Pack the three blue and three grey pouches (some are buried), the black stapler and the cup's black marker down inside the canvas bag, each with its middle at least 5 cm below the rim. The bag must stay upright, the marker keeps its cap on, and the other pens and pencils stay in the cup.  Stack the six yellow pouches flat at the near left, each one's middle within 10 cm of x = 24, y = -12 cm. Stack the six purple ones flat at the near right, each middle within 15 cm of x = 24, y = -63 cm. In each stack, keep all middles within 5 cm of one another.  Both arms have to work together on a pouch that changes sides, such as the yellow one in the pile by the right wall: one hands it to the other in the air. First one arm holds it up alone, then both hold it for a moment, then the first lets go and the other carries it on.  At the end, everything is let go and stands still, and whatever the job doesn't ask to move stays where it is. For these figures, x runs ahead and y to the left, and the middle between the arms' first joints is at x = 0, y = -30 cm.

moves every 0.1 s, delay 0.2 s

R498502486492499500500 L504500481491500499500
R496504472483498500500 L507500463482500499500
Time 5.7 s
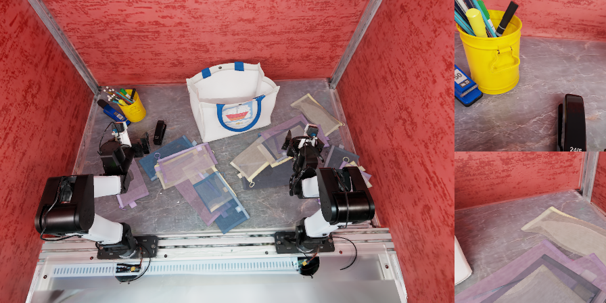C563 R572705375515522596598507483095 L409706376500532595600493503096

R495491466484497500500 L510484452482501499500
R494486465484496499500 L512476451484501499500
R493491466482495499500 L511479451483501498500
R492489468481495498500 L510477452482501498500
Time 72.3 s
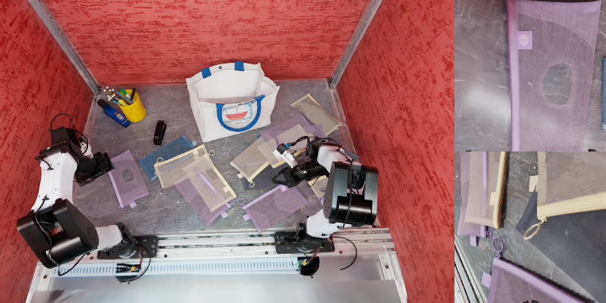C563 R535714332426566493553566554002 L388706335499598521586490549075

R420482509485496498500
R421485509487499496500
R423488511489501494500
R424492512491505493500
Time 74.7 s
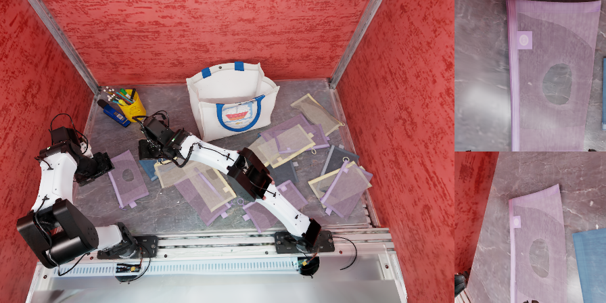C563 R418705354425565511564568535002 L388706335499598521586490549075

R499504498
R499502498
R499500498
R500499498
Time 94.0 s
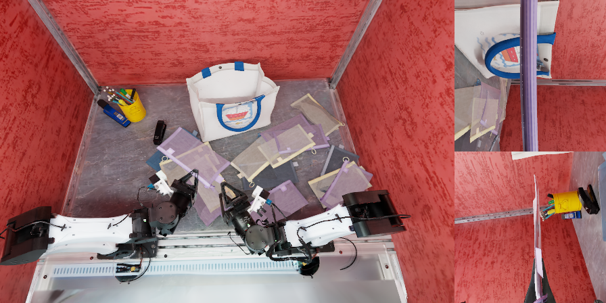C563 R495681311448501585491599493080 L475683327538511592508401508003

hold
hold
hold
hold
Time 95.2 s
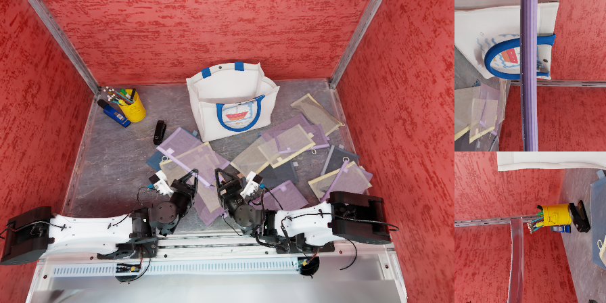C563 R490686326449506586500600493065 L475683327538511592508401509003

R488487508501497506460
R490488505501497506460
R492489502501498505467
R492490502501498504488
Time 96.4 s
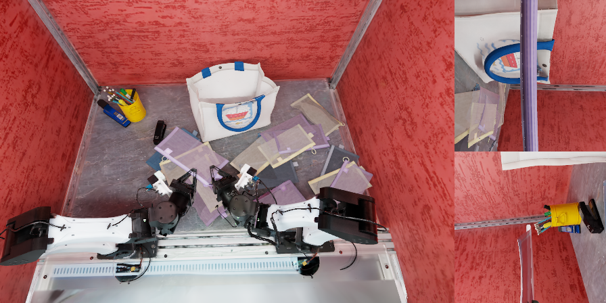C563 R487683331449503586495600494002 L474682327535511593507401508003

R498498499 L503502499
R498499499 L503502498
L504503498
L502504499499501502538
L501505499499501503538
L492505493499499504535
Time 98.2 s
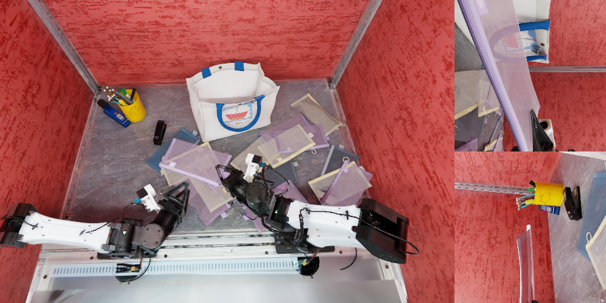C563 R493683331431515570522597502002 L470681313544513589513401508058

R541530476505460465499 L473542523479507540500
R543519473503462474499 L473535516477509539500
R545510470501463481499 L472533513475510539500
R544508468497469490499 L469533513474510539500
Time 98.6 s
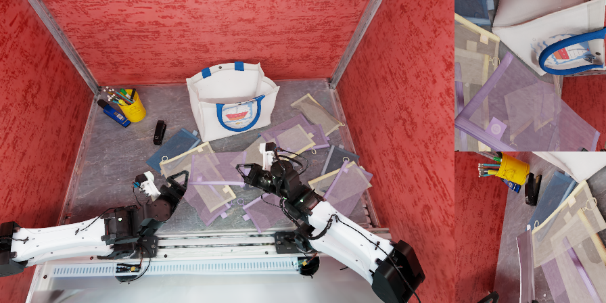C563 R512689333424540551555581518002 L462692324535545582548416526091

R541506467494474498499 L467531512473510538500
R535506467491481506499 L464528513473511537500
R533506470489487512499 L462526514473511536500
R529505472489492516499 L461523518474510534500
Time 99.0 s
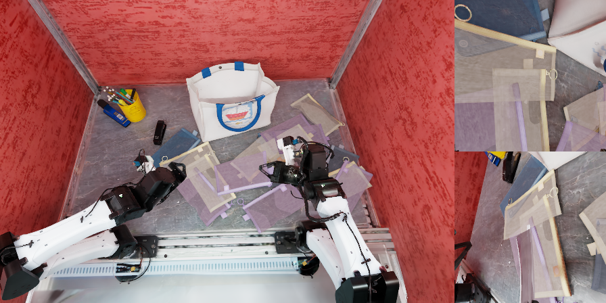C563 R529691332423549540561576524002 L454699331519572567572443540091

R527503477490497518499 L460522520475509532500
R525504477492497517499 L471514513484505522500
R524505477493498515499 L481506505492501512500
R523505475496494514499 L488500497498499506500
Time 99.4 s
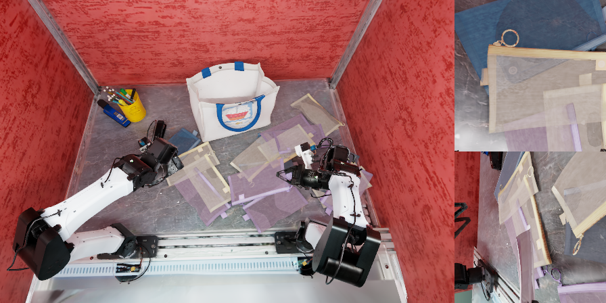C563 R544698329418548532553584509002 L445705340499589545587479545091

R522507473498490512499 L491499498500498504500
R520510471500485510499 L491498499500497504500
R518509469502483509499 L491498499500497504500
R514507473503484507499 L491498499501497504500
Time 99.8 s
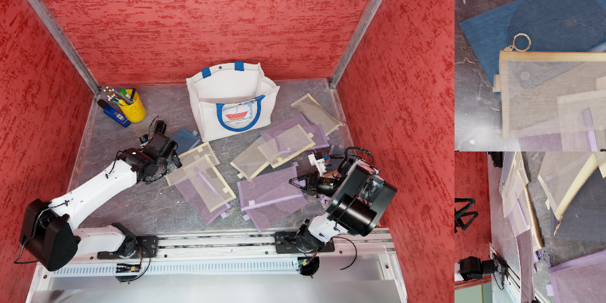C563 R556706324412539527541591502002 L443706341496591540589485543091

R511505477503487507499 L491499499501497504500
R504506484501492506499 L491499499501497504500
R499508490498496507499 L492499500501497503500
R495508493496498507499 L494499500501498502500
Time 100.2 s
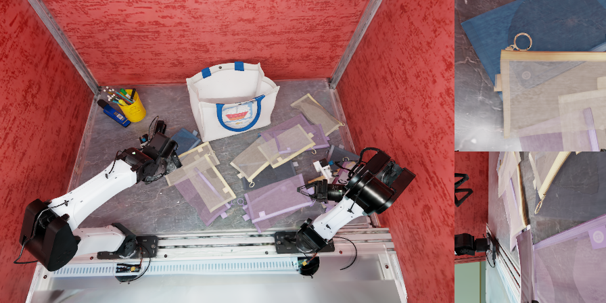C563 R562711320409537520540591511002 L443706341495591540589486544091

R494507494495499506499 L496499501
R494505494496499505499 L498499501
R494504494497499504499
R494503494497500504499
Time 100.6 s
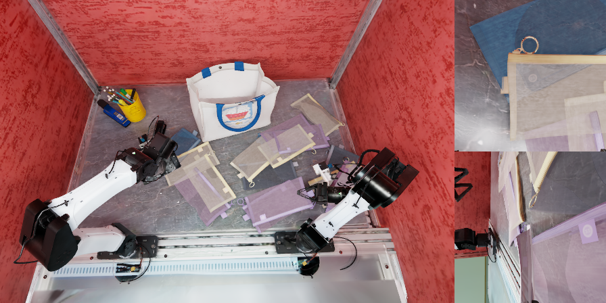C563 R563715319408534518536593510002 L441706341492591540589488544091

R494503494497500504499
R496501495498499501519
R497500495498499498519
R502505497499499491532
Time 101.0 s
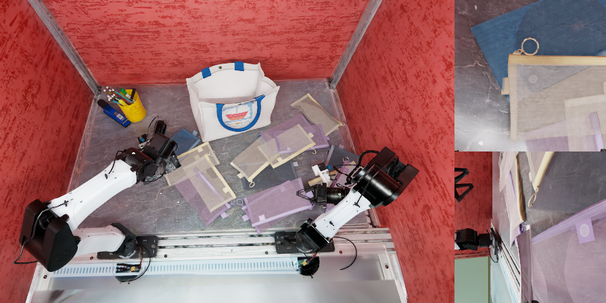C563 R562716318407534518536593510004 L441706341492591541589488545091

R506508497499500487520
R510515498500501484515
R511520498499501484505
R509521496498501486500
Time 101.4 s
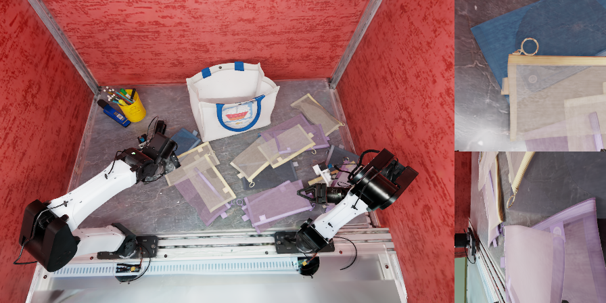C563 R566720320413546520549586515040 L441706341492591541589488545091

R507519494497501489500
R509508494496501492500
R512498494495501495500
R513486495495502496505
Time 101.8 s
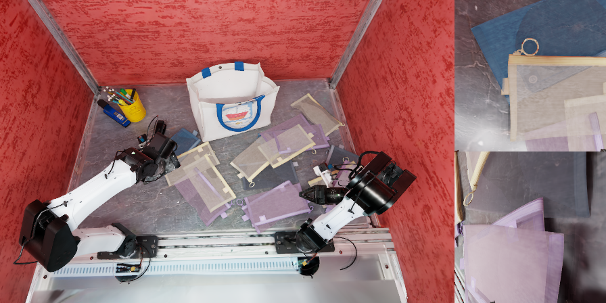C563 R570727321423560521563575519043 L441706341492591541589488545091

R512478496496502495505
R504465497497503494507
R497455496497505493500
R471461509501497496460
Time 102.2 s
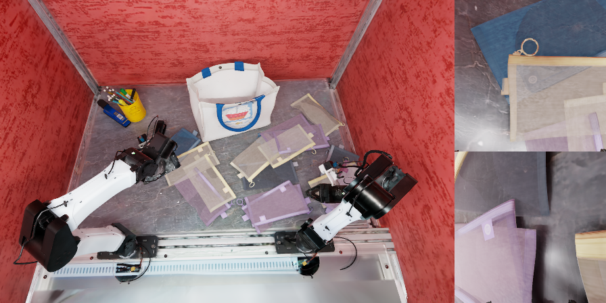C563 R577726322431569523572566520049 L441706341492591541589488545091

R447472522504488499460
R426482529504481504474
R424485532505482505494
R427485532506483503500
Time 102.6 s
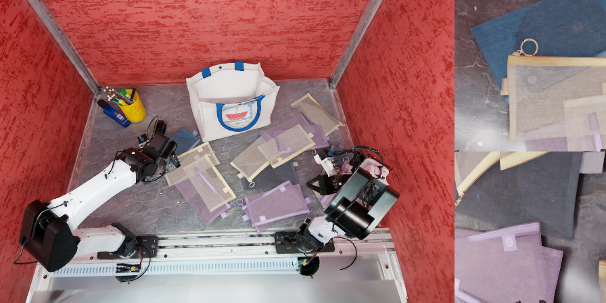C563 R570716328439576521577553535010 L441706341492591541589487545091

R429485532508483501500
R431484534511483497500
R432484536514483495500
R433486535516484491500
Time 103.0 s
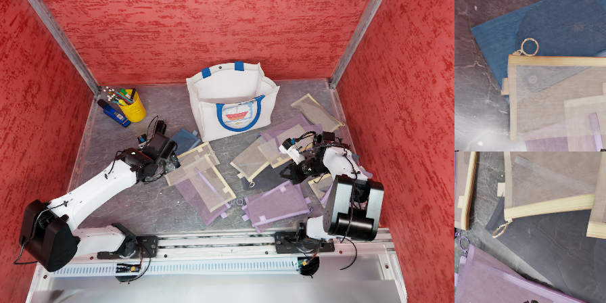C563 R542712338436576508562546564002 L441706341492591541589488545091

R434491534517485488500
R436495533517489485500
R437496534518492484500
R440496536517500484500
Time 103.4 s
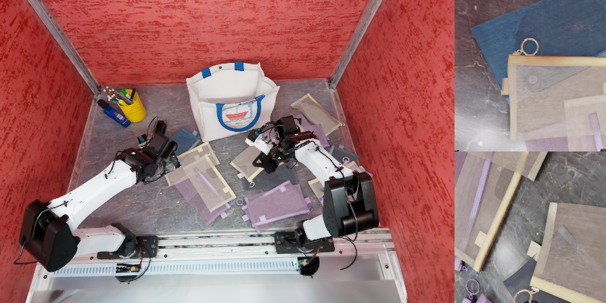C563 R518708346441581507546526585002 L441706341492591541589487545091

R441496539515505485500
R443497544510512489500
R443497548506516492500
R466500536503515496500
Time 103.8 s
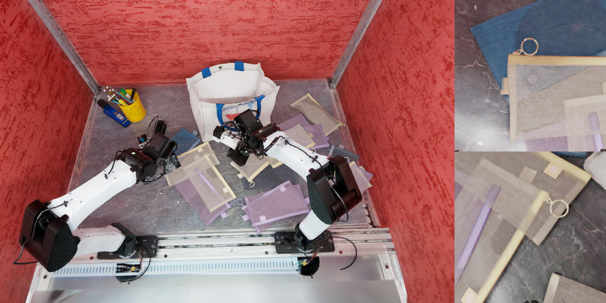C563 R495706355452586517542505591002 L441706341492591541589487545091

R487502520501511497500
R504504505499508497500
R505503502498506498500
R504503501498504499500
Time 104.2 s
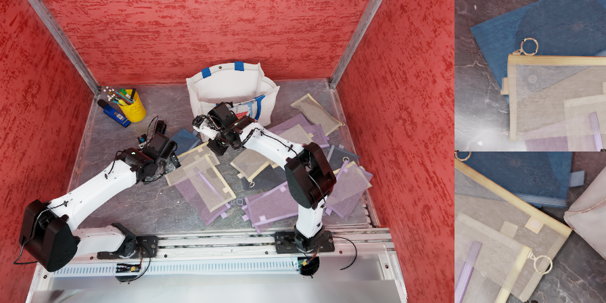C563 R485705363456586525549500587002 L441706341492591541589487545091

R503503501498503499500
R502502501
R501502501
R501501501
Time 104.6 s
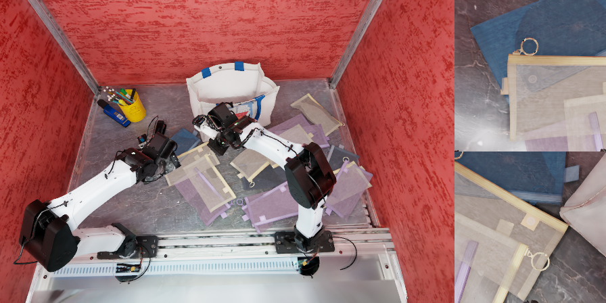C563 R485706363458587525552501585002 L441706341492591541589487545091

R500502501
hold
hold
hold
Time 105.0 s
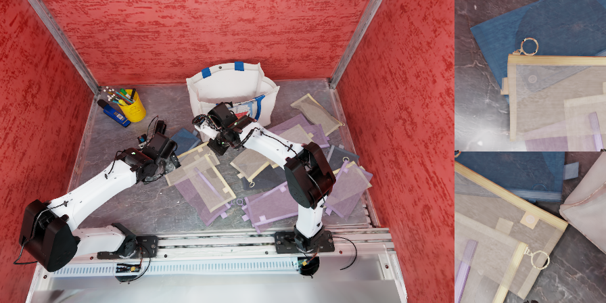C563 R486706363458587525553501585002 L441706341492591541589487545091

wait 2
R501506503506491498500 L509514505503499498500
R502514506512482496500 L518529511506498496500
R505523506514477494500 L522544510505499497500
R508531504514475493500 L524550510504500498500
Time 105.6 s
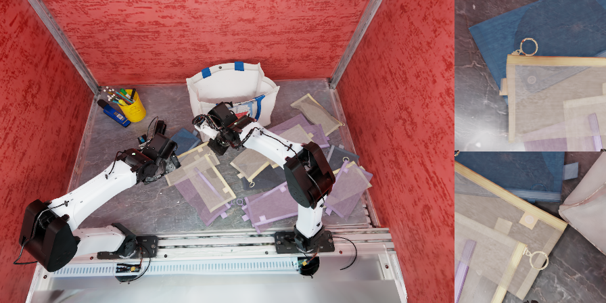C563 R486706364458587525551499586002 L441708341493591542588486545091

R508533503513475492500 L519543510503500499500
R507531503514474493500 L515535510504500500500
R506530502514474494500 L509526510503500500500
R507530501513474494500 L504522507502500501500
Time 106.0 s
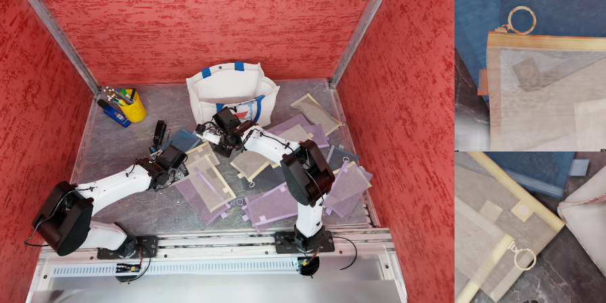C563 R489716366459587527529485595002 L447726341494592540588487545091

R505529501511478495500 L500514505
R503528500509480496500 L499508503501500502500
R499527499505487498500 L499504502
R496526498502492500500 L499504501
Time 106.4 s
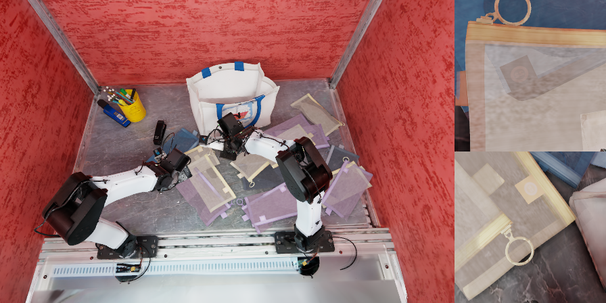C563 R492724367460587528509474596002 L448730341495591541588486544091

R496524496500495500500 L498504501500500503500
R499522492499496500500 L498504501500500503500
R499515491499496500500 L498504500500500503500
R499510491499496501500 L498504500500500503500
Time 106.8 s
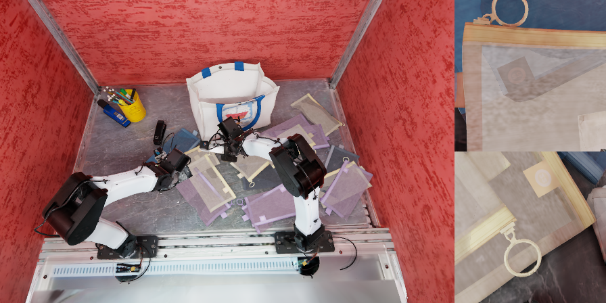C563 R492730368460587528505472596002 L448730342495591541588485544091

R498507492499496501505 L498503501500500503500
R499506492499496501500 L498502501
R499507491498496500500
R500507491498497500500
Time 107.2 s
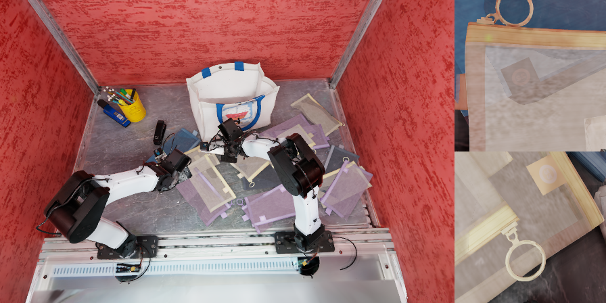C563 R492732368460587528505472596002 L447732342493591540589487545091

R500506492498497500500
R500505494
R499502496
R500502497
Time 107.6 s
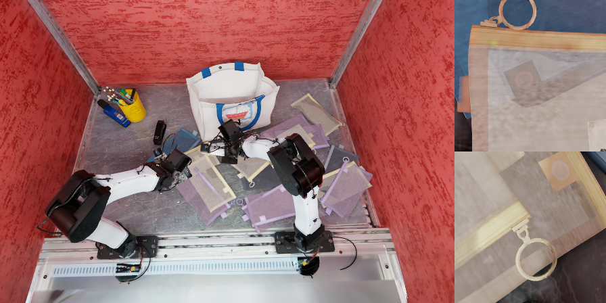C563 R492733367459587526503472596002 L447732342492591541588488545091

R500502497
R501502498
R501502498
R502502498
R502502498
R501502498
R501502498
R501502498
R502502499
R502502499
R501502498
R501502498
R501502498
R502502499
R501502498
R501502498 L501501501
R501502498 L501505500
R502502499 L501507500
R502502499 L500507500
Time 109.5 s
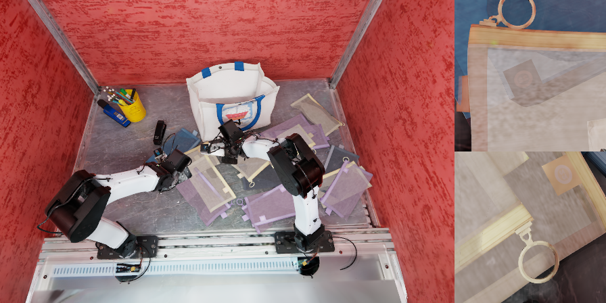C563 R492733366459587526502472596002 L447732342492591541589488545091

R501502498 L506508501
R501502498 L511508502
R501502498 L511508501
R501502499 L512506500
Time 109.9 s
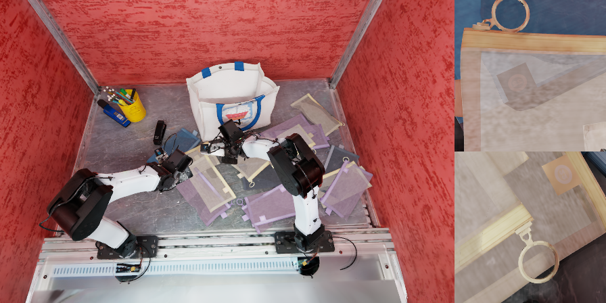C563 R492733366459587526502472596002 L448732343491590542589488544091

R501502499 L512505498498499497500
R501502499 L513505498497499496500
R501502499 L512504498497499496500
R501502499 L511506498497499495500
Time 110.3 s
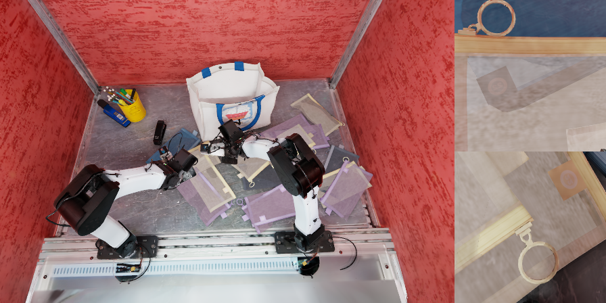C563 R492733366459587526502472596002 L451732345489589544589489544091

R501502498 L513505499498499495500
R501502498 L515504500499500494500
R501502498 L515504500499500493500
R502502499 L515503500499500493500
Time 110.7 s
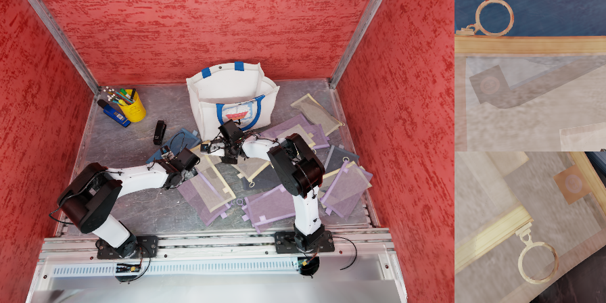C563 R492733366459587526502472596002 L451732345488589543589491545091

R501502499 L515503500499500493500
R501501499 L515503499499501493500
R501502499 L500500500500500500500
hold
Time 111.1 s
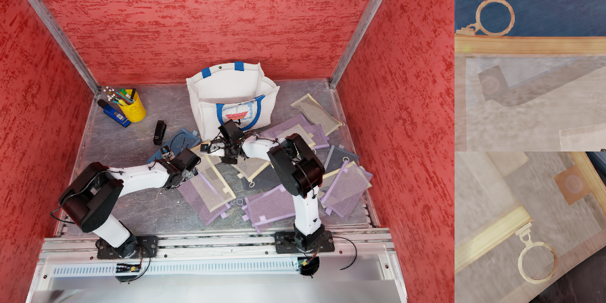C563 R492733366459587526502472596002 L451732345487589543589491545091

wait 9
R501502499
R500502499 L504497503501500498500
R500502499 L507493507503500497500
R500501499 L509484509512499496500
L510475512522499495500
L509466510530495490486
L507456511537491484486
L510450514535491477479
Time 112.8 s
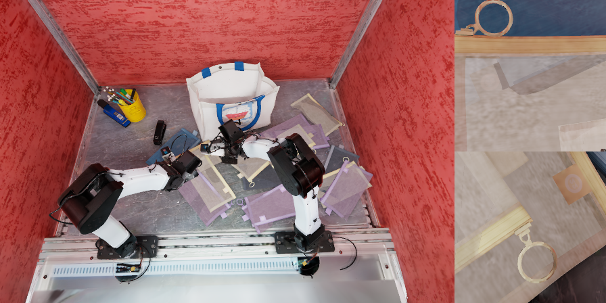C563 R492733367458587526502472596002 L451731344487585550589488543086

L514447516532492472486
L513451512526499472480
R499501498 L518452509523507470486
R498501498 L519461506516509470480
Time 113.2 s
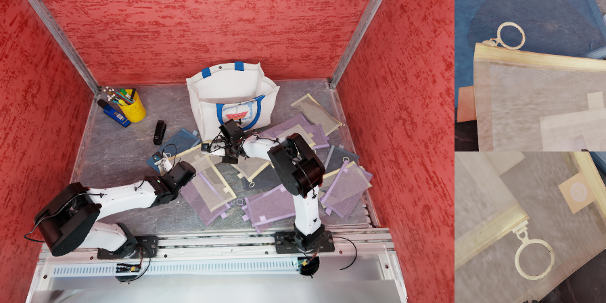C563 R493733367459587526503472596002 L452722344495572569584466542063

R497501497 L518468505509509470486
R497501497 L522471506499510475477
R497501497 L517476504491510484483
R497501497 L513476506489507488467
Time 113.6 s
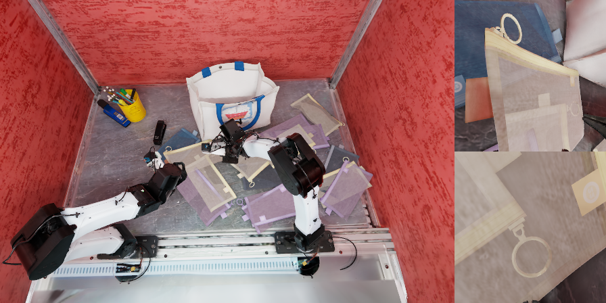C563 R493733367459587527503472596002 L455713345517562577573440532037

R497501497 L511473508490504489475
R497501497 L507478506494502493491
R497501497 L497502498493500503500
R497501497 L500500500497500503500
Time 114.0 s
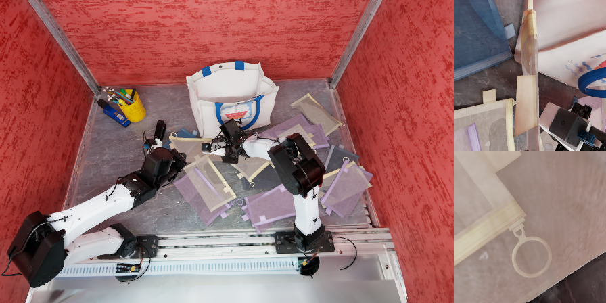C563 R493733367459587527503472596002 L461700350532560573563429530002

R497501497 L500499501
R497501497
R497501497 L498500499
R497501497 L497500500
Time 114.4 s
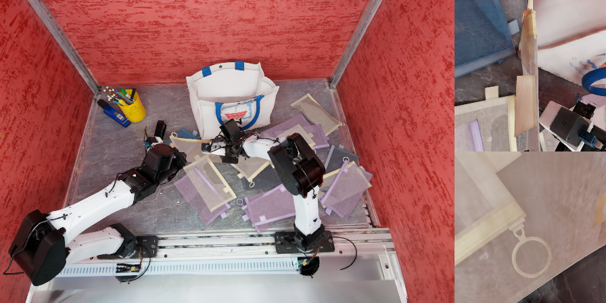C563 R493733367459587527503472596002 L462700350532563571564430533001

R497501497 L496500500
R497501497 L496501500
R497501497 L496501500
R497501497 L496501500
